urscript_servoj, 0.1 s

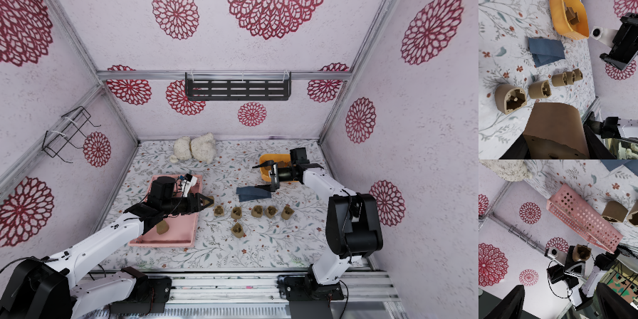R joints 4 102 69 -26 -72 84, 363 -118 189, 10 96 -28, -78 -10 -61, 72. L joints -22 73 39 -7 39 -39, 265 81 153, 31 -81 -51, -20 -58 79, 44. Camera -52 -41 799, 64 -1 -77, -1 -100 0
servoj([0.0627, 1.7738, 1.1990, -0.4547, -1.2549, 1.4615]) # right
rq_move(46) # right
servoj([-0.3867, 1.2668, 0.6754, -0.1264, 0.6823, -0.6870]) # left
rq_move(128) # left

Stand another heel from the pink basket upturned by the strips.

servoj([0.1566, 1.8341, 1.3012, -0.6812, -1.2527, 1.4058]) # right
rq_move(44) # right
servoj([-0.4226, 1.4160, 0.6296, 0.4396, 0.8121, -0.8457]) # left
rq_move(169) # left
